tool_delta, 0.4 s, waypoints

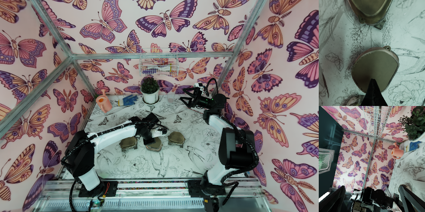R 136 470 472, -92 -12 37, -3 97 24, 95. L -54 715 298, 25 97 6, 22 0 -98, 0. Camera 798, -1 77 64, 100 1 0

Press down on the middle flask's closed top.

R500500500500500500500 L497504519499498500500
